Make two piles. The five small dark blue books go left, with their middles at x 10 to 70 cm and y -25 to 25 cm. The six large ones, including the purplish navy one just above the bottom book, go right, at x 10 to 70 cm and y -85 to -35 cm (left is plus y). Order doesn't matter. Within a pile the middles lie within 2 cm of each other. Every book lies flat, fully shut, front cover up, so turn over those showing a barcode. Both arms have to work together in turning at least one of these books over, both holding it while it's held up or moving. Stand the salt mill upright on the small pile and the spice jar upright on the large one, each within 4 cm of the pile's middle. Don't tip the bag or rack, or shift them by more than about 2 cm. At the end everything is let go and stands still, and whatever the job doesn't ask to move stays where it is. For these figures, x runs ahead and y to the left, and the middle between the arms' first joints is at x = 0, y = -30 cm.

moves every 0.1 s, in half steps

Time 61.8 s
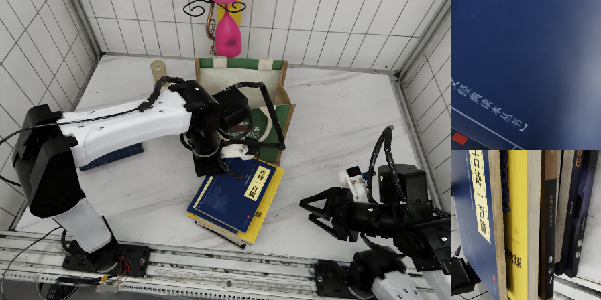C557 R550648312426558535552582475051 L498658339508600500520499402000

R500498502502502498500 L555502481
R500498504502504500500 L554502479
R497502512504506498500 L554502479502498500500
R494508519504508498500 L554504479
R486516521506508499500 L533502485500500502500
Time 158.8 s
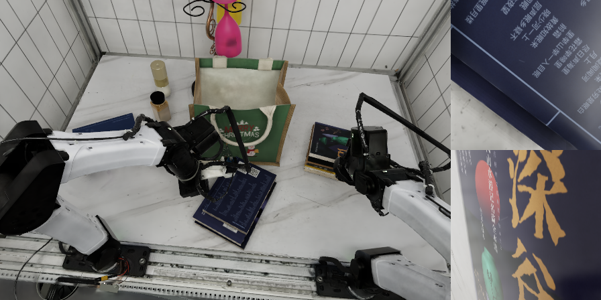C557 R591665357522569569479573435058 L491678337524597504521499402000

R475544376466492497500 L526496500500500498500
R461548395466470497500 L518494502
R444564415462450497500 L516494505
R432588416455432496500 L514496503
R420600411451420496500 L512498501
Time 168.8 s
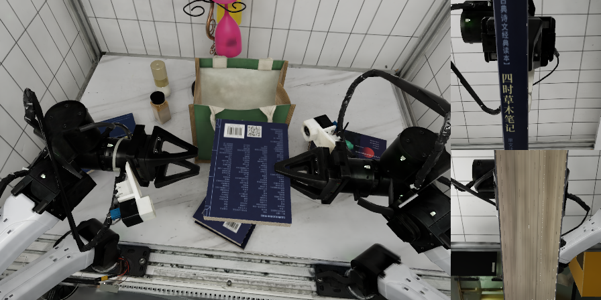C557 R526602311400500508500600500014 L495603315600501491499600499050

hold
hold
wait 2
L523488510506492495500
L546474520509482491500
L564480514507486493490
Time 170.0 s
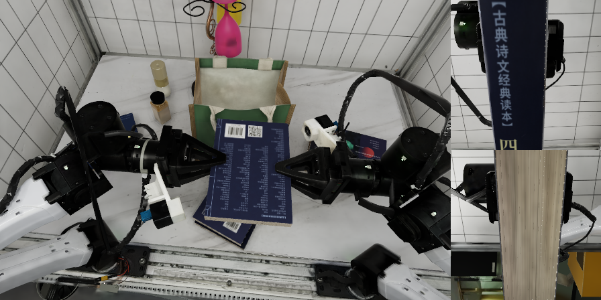C557 R527602311400500508500600501014 L506602314600501492499600499014

R496512498494498497522 L508506499500502500487
R496522498490496495522 L508506499500502500487
R509528493485494493528 L508506501496500500490
R525538486481490492511 L505498506494496499490
R551536487481494494506 L485490539469474493490
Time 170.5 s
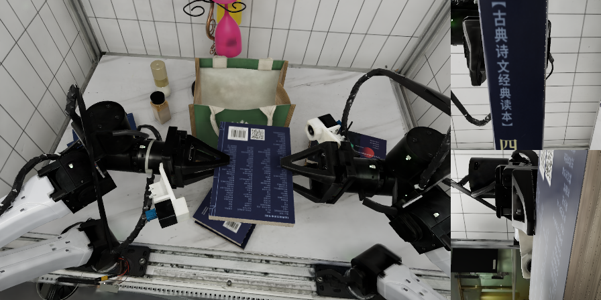C557 R529601311400500508500600502044 L507605316600504493496600495014

R569538490482496496500 L466480569445454489490
R547540506493504491494 L444472591424438477490
R514544517501508486494 L429466607415430467490
R490554519508504479490 L419466606412430456490
R489554529516510475493 L411464602413430447490
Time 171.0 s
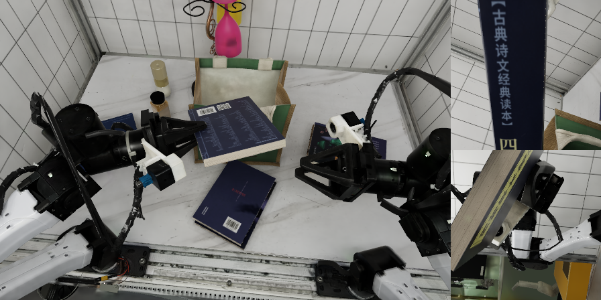C557 R536602312401501513503599510037 L498601330596498527514591460014

R493560537523514468490 L404468595416434437490
R495568539527516461493 L400470589419436429490
R497572534530512455490 L395476582425438422490
R501576530532510451493 L392478576430440416490
R504580526533506447490 L390486568436442409490
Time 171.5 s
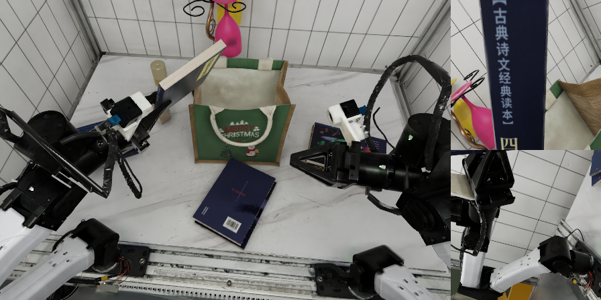C557 R535607319404516524524590536019 L477598347569490571567545441014

R508584519533504443493 L389496564439444405490
R511584515535498439491 L395514560441448403490
R513584511534494435495 L401526557443450401490
R519584506534488433495 L408546552445452398490
R522586502532484431500 L412558550447452398490
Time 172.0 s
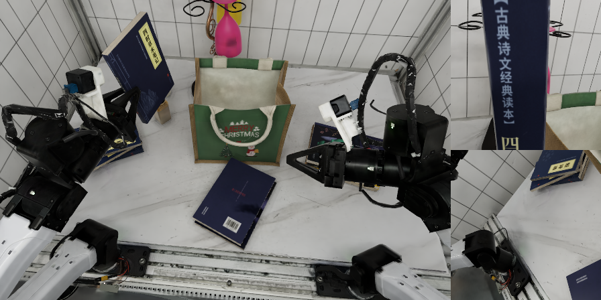C557 R535614323412536531548564560005 L459606358535497594591480465014

R528586496530480429494 L416570546453450398490
R529584491528476429500 L415574542457448397490
R533580485526472429500 L415578534463444397490
R535578483524468430500 L414576528469440396490
R534572479518466432500 L413578520475434398490
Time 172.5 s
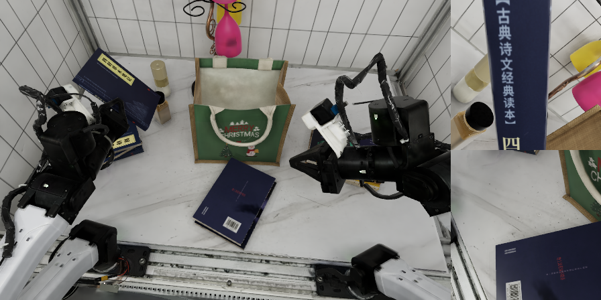C557 R538621325425557533555526579000 L444625365504519598568427511014

R534568477514466436500 L415582514481430399490
R532562477509468443500 L412584506485424403490
R532558475506470449500 L412586500490420409490
R522540480503474462500 L417578491495420420490
R513526483502478474500 L423574487500424430490
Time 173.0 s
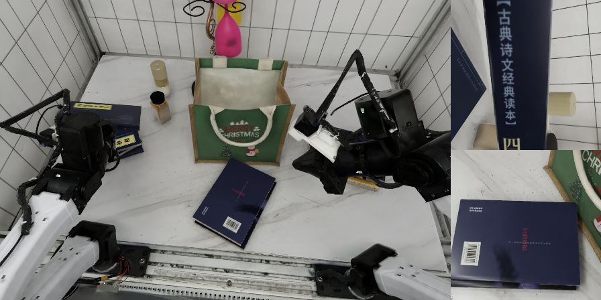C557 R540624326436569532545500589000 L429645365476543587510412546014

R508522481496486482500 L445556489501440448490
R508526477491490485500 L461542493503454464490
R510530475487494487500 L478516500506472479490
R512530477485496487500 L484502503509482489490
R512532477483498489500 L486494503510488495490
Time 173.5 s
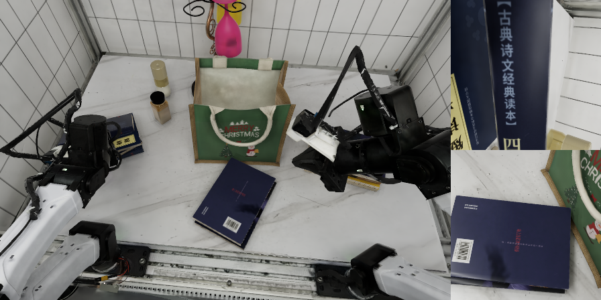C557 R540623326436570533541494591000 L425653364468551579484414549014

R512532475483498489500 L488492503510490497490
R510530477483498489500 L488492503508492499490
R508526481487500491500 L488492503508492501490
R507520485489500493500 L490492505508494501490
R505512492494500497500 L492490505508496501490
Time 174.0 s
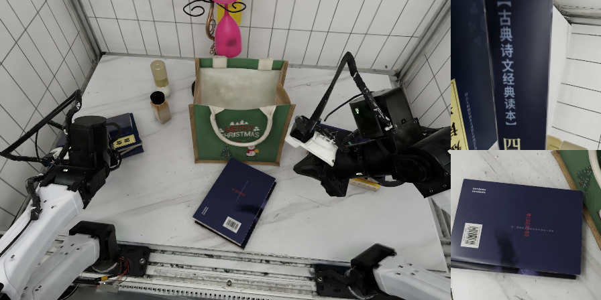C557 R541626324439574528540498592000 L424653364465550579482414547014

R504508496 L496490504506498499490
R500504498 L498492504
L500494502
hold
hold
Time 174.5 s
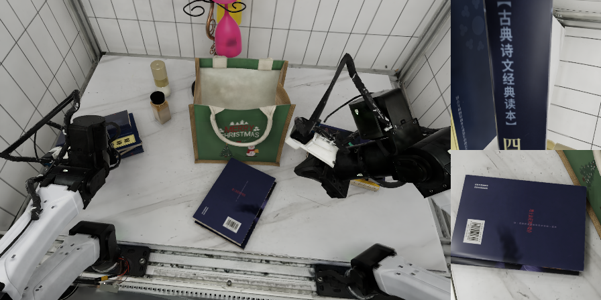C557 R542627323440575527540499592000 L423652364464549580481413545014

hold
R493508509495512507514 L501510506506506501490
R487516517489524513509 L501520514512510501490
R482522520484534520513 L503542508506512501514
R480524524482538522505 L508550503498512500505
R478524524480544526511 L513534507490512497519
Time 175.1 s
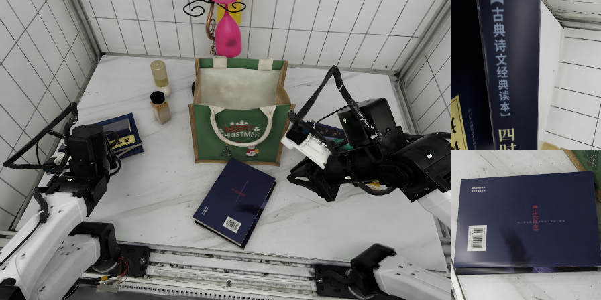C557 R540634324440575526552512585017 L422657365465545582481411541024

R476524524478548528508 L513528507477512494511
R476526522475550530512 L509534513469510489525
R476528522475552532508 L506534520465510485517
R476528522473552533512 L502546524463510485519
R476528522473552535508 L500558524461510485510
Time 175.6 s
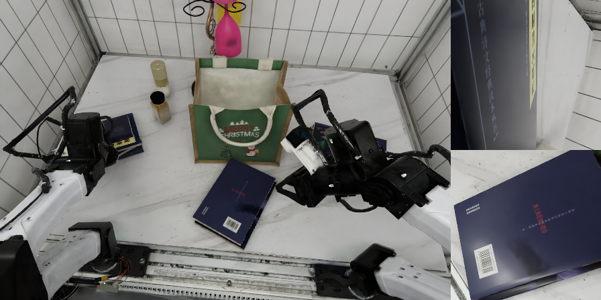C557 R537645325438573529570535562035 L420662369468559574476419554057

R476522522475552536512 L503558516463508487505
R478522522475552536509 L503552508467506491500
R478520520475552538513 L515550469471504495500
R478518520473552541508 L524554434470502497500
R480518518473550541506 L534536411472506498500
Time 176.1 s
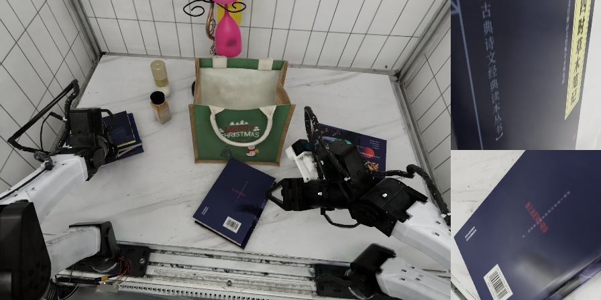C557 R535655325436570532576555533053 L419667370470568567473427562059

R481516516473550541500 L537524398472508502500
R481514514474548542500 L554500431475536514490
R483514512474548542500 L571494462474564526490
R485514511473544541500 L588506470466592541485
R487510511475542540500 L602502473464610551490
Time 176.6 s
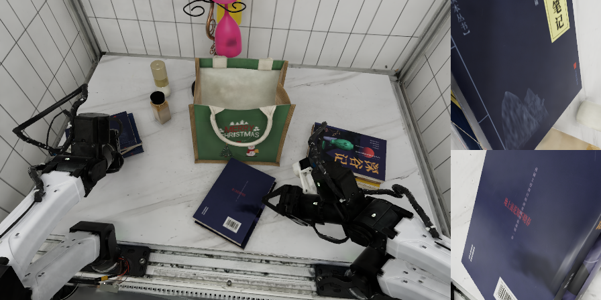C557 R534665323432564535567574495055 L431661363482567572502427568043

R489506511479538536500 L609514460463618556484
R489504509481534534500 L606532448461622558489
R487492511489528533500 L596556433459622560484
R485480515497526534500 L592566424459622560489
R478488524506518528500 L587568418463624559484
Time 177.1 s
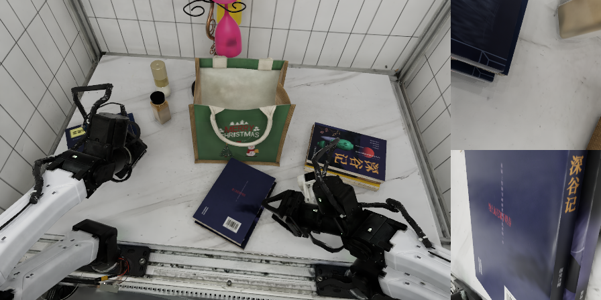C557 R533670321428558539552582475055 L450662358508574566569447550018

R471500531512510521500 L583568414465626557490
R473514531509506511500 L575562413471626555485
R474518526509504507500 L572560409474628550489
R480506520507502505500 L568554410478630546500
R485502513504502502500 L564550410482632544500
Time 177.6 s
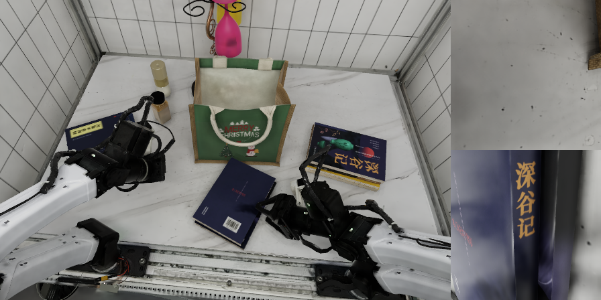C557 R530678323429559538552580471055 L463670348525584548597474496000

R493498509 L565542414485632539500
R497498506 L565536418489632535500
R497496508 L575522437498628528500
R499494508 L582514453504624522500
R497494508 L582508469505606516500
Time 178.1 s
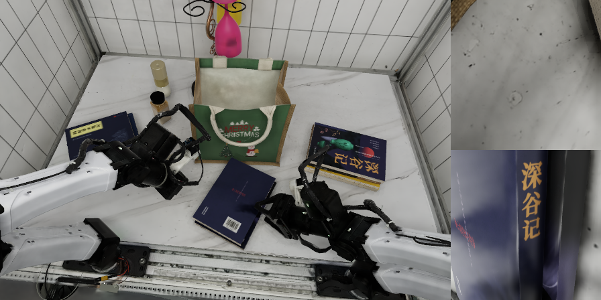C557 R530678323429559538552581472055 L479675340535590525566496425000

R497494508 L579504481507590509500
R499494508 L544528476499554508500
R499494508 L513554469491526509500
R499494506 L495558462485510509500
R499494506 L488556457483506512500
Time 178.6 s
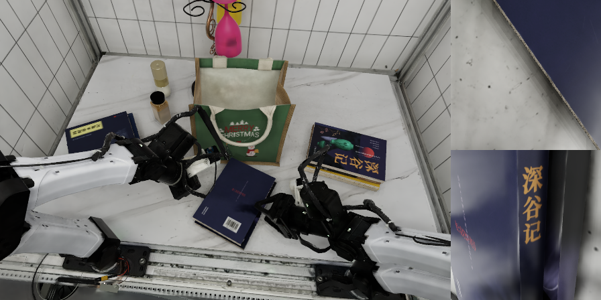C557 R530678323429559539552581471055 L486678341538590521545502411000

R498494504 L495534468487502509500
R496494502 L500520478490500505500
R498496502 L496520478488500505500
L492522475487500507500
L489524469485502509500
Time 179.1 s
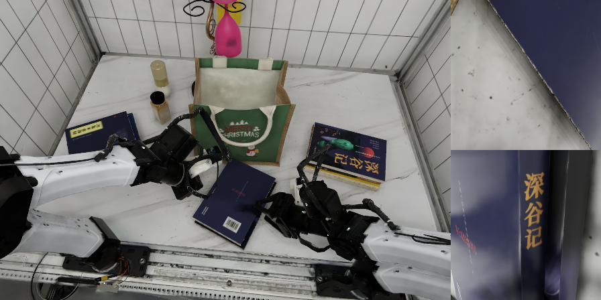C557 R530678324430559540552581471055 L488678342539589524546504411000

L489526467485502509500
L489526467485504509500
L487526467483504510500
L487524469485502509500
L488518473487502507500
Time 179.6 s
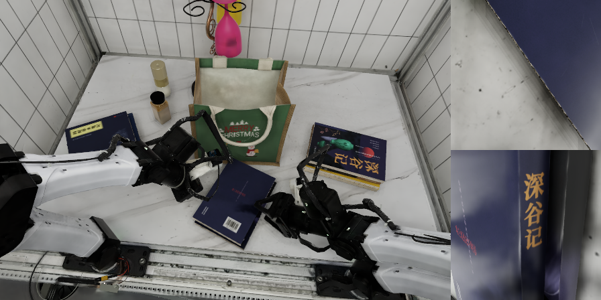C557 R530678324430559539552580471055 L487680340536591521545502411000

L492512481490502503500
L495508486494502501500
L495506492
hold
hold
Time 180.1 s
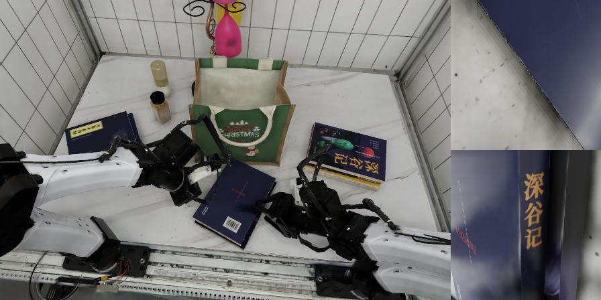C557 R530678324430559539552580471055 L486682337535592516545499410000

L502496504
L502496504
L502496504
L500496504
L502496504
L502498504
L502496504
L502496504
L502496502
L502498502
L502498504
L502498504
L524490504506494497500
L545484504510490495500
L562482495507490493500
L569484490503490494500
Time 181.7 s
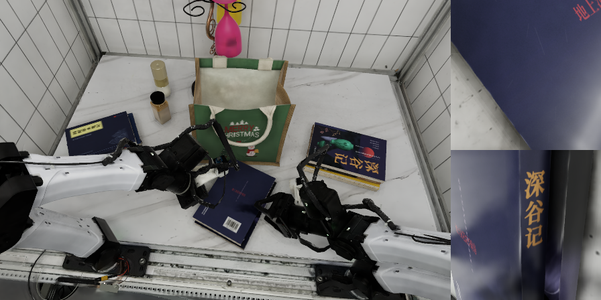C557 R530678324430559539552580471055 L492680335537591519544501410000

R500500498 L562496476498494498500
R500502498 L557506463494500501500
R500498496496500502500 L540506470494500499500
R499494494494498503500 L522506482494498499500
R498478498499500508494 L509506493494498499500
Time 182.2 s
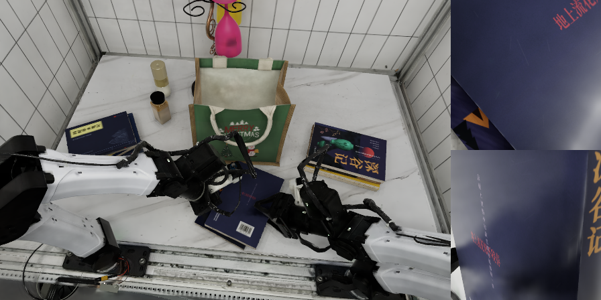C557 R530678323429559538552581471054 L499680331537591519544501410000

R496462504501502514494 L509506493
R491444511510502523482 L509506493
R483432516517502531485 L509506493
R479436516519502530476 L509506493
R479446514517500529483 L511504493
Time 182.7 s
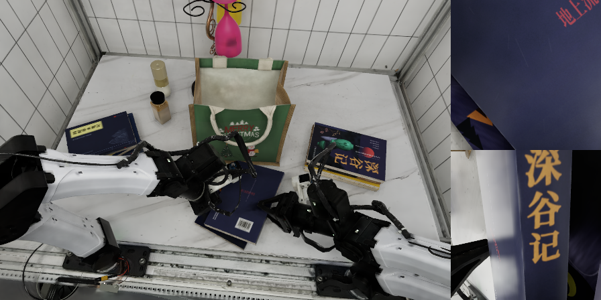C557 R529672324425553540546585474028 L499680332536591519545501411000

R490480505505500516472 L511504491
R499510494496500504480 L511504491494502499500
R511488487492498497486 L505502486494502501500
R515450487495498494487 L494498482493502507500
R515440465509478485487 L482474480489506507500
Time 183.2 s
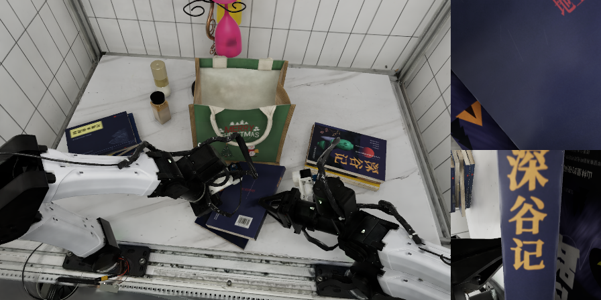C557 R529664323422547541543588480014 L499680330536592517543500410000

R506430449528460479487 L467450489489506509500
R517428448553450467490 L467416495489522507500
R538426454571448460490 L472394498488538503500
R557416483590462452490 L472368497488552499500
R569410508604476449490 L465356487486560497500
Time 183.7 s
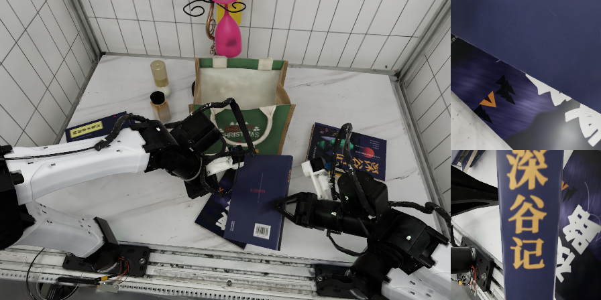C557 R535649316422549539560577523014 L499660333541591506529493404000

R573406536612492446490 L458350484489560493500
R577410551613502442490 L456350480491558489500
R577396557613510440490 L454366478495550488500
R578374559613514442490 L456380476499542488500
R580350563615520442490 L464408483503532490500
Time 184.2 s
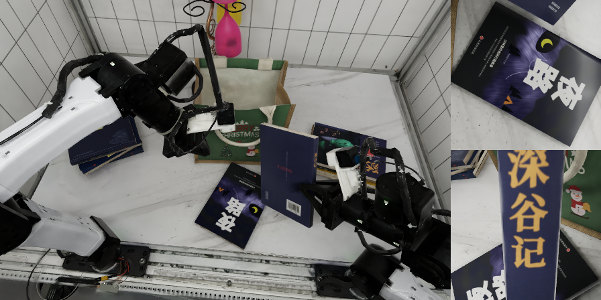C557 R547637321436543564577531556014 L496631336552585497503495400000

R586336567615528442490 L471424493507522491500
R592348566604534432490 L479460492504514498500
R594358566596540425490 L485486489500508502500
R594384568579542417490 L487504487496504504500
R595408572564544410490 L487506491496502504500
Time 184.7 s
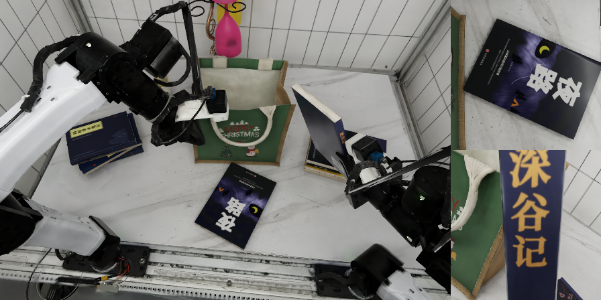C557 R565620332469526591581457540014 L494621336557582497495500400000

R593456580541544402490 L489504493
R592490582525542399490 L489504493
R585520579509536399490 L492504495
R585544577497532400490 L494502497
R578556565486526411490 L496500498
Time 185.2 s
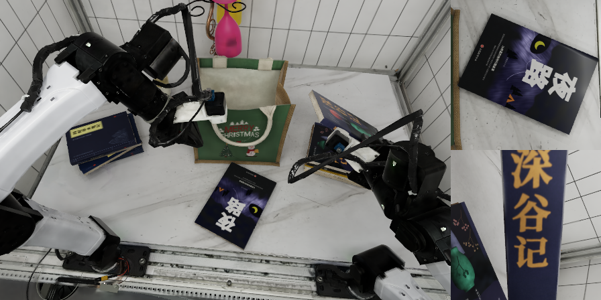C557 R582631346508537593543415530014 L493621335555583495494499400000

R573556556483520421490
R554558539481512441490
R537564529478506458490
R520532520492504475490
R512502519505504488490
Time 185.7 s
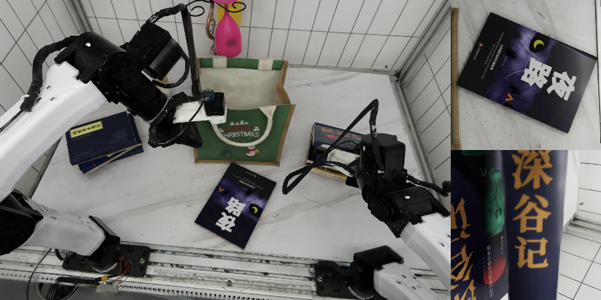C557 R589650350525554580513416553014 L493622335555583495494498400000

R510476517516506497490
R510464519520508500490
R510466517520508500490
R510466517520508502490
R507470515518508502490
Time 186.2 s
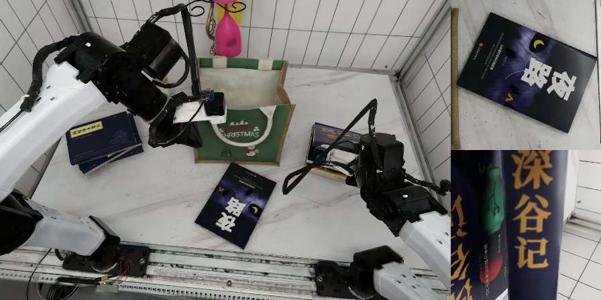C557 R590649351527552581512415551014 L493622335555583495494498400000

R505476514516506503490
R503484510510504503490
R500492504506502503490
hold
hold
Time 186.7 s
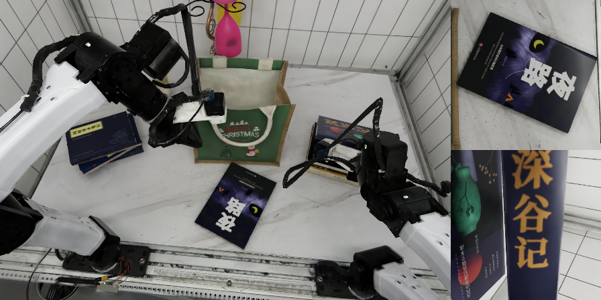C557 R590646352528547584513412545014 L493622335555583495494498400000

R500504498
R500506500
R500504500
hold
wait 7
R494520503502496502490 L507516507512512501514
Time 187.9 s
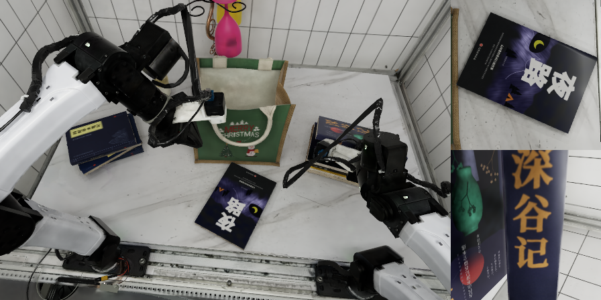C557 R590646352528547584514412545014 L493621335555583495494499400001

R491540507504492504490 L513532513524524502508
R492560501498492502514 L518550517532534503511
R494562497494494501506 L516558521537538505500
R494534501488494503519 L520566524543544504511
R494524501480494506511 L521570528547548504507
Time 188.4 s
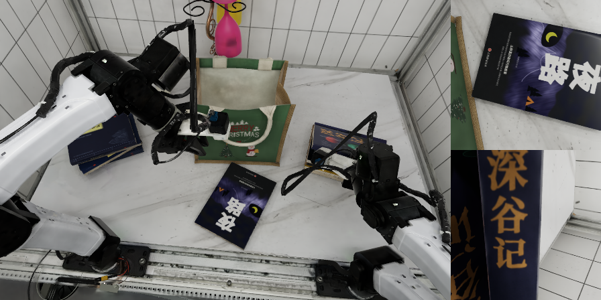C557 R590655352526548584515412546026 L495629337555584498478512403016

R495532507471494509524 L520576526549550506511
R495536514465494513517 L521578528551552506507
R498546518461494513519 L518578526551552506511
R500554518459494512510 L516578527551550506508
R501552510464496507505 L514576525553550505511
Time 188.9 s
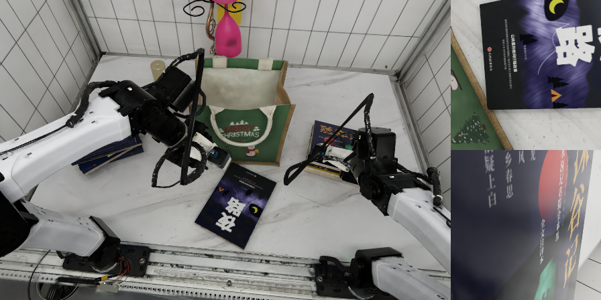C557 R592663357523566572520425562059 L497647341552585502448534421035

R500546502470498505500 L514576523553550505507
R495540464474500500500 L512578521551550508500
R490544431472502498500 L510580519549548508500
R481534403472504500500 L506580518545546510500
R478524390474506504500 L501580514541544510500
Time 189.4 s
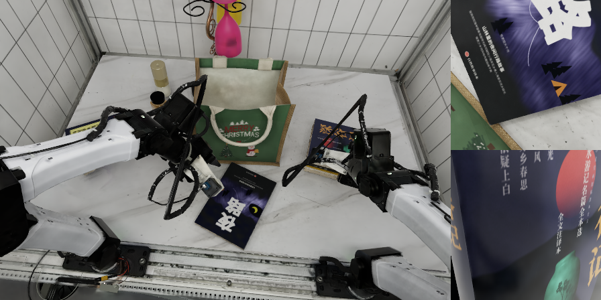C557 R591665354522570568522429566059 L498660342551585509430548447040

R456526408479518532500 L499574514539540511500
R439540425481532560500 L497572512535536511500
R416550437477546584493 L489566517529526511500
R403544442475556601493 L486562521525518510500
R396542441469566607492 L491560513517512509500
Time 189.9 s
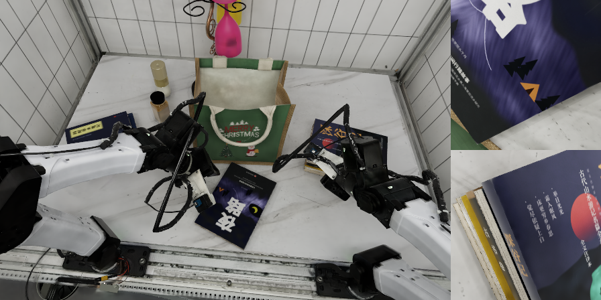C557 R575663346503573568562445556052 L497673344551585515420553472040

R398538439461572608495 L496562502509506507500
R404540436453576603493 L502556496503502508500
R410540432444580597495 L503552490501500508500
R415542427438584592494 L509542485499500506500
R419542425431586586500 L510538481497500506500
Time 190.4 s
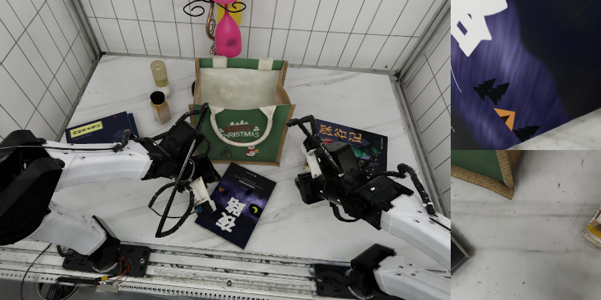C557 R557667340481580558595501530043 L498679343550585515419553476040

R423538425427588581500 L509530485495498507500
R423534427422588575500 L505524490495498507500
R427530426423586565500 L499522492495498507500
R431528426423584555500 L497518494497498506500
R446526435431570540500 L497516494497498506500
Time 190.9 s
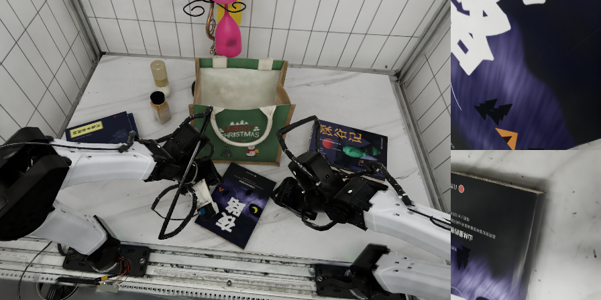C557 R540673329463586536581549468041 L499681342551585514418552475040

R457522444440558529500 L497516494497498506500
R482536457459534514500 L497516494497498506500
R501554466476514500500 L497516494497498506500
R516562475485504491500 L498514496499498506500
R524566472486500483500 L498508498
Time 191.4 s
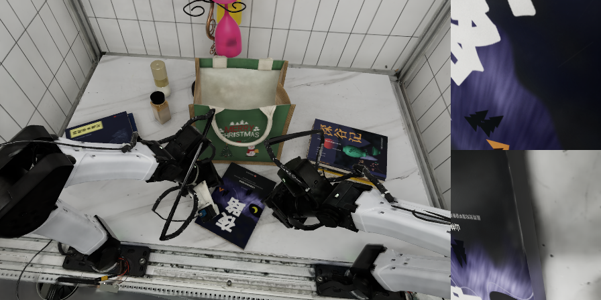C557 R534677326458585530567552447041 L499682342549586513418551474040

R522554478488500483500
R521544484490498483500
R512528497497498488500
R503512506503498494500
R506508503503498492500
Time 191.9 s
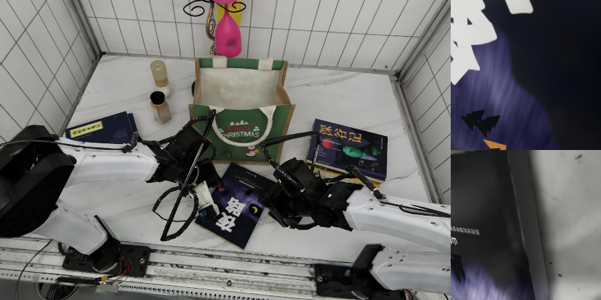C557 R533680328457585531566553446041 L499682342548587514417550474040

R512512495499498490500
R519520488495498486500
R521522484493498485500
R522524482493498485500
R522524482493498485500
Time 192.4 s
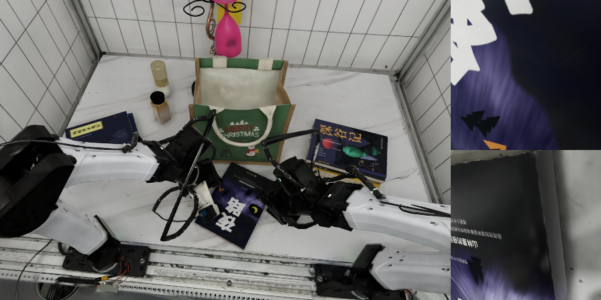C557 R532679330456583534564556448041 L499682342548587514417550474040

R522522482493498485500
R520520482493498487500
R515516485493498489500
R509510489495498492500
R503506494
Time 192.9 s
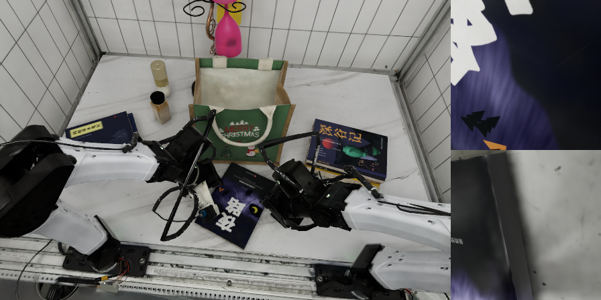C557 R534681328461587531568550446041 L499682342548587514417550474040

hold
hold
R483494514504502502500 L502500502
R468488529508502505500 L504500502500498500500
R461490532507502505500 L514500499
R460492530507504507500 L524500494
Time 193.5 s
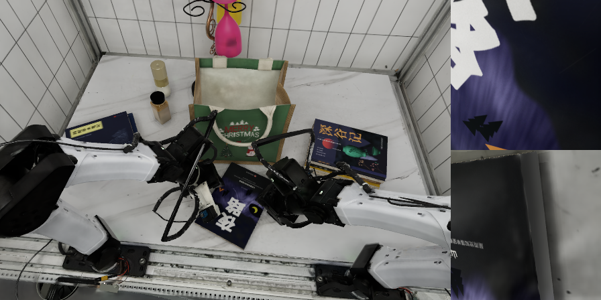C557 R531681330461587532569550448041 L500682341548587514417550474040

R460486526507502511500 L530496493501500494500
R460482526509502515500 L530494495501502492500
R452468528512500521500 L534486497501504486500
R441456535515500529500 L546478496500506480500
R431440538517498535500 L551464491500510476500
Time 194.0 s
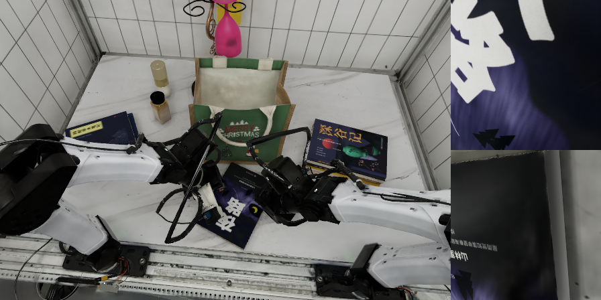C557 R530682330462587532570549448041 L502682341547587514417549474040

R423422541521496538500 L559450489502512472500
R423412541521498538500 L559440489500512472500
R423402541521498538500 L559428487500512472500
R425390539519496538500 L557416489499510470500
R427382537520496540500 L556404493501508470500
R445378531520490540500 L570394492503504466500
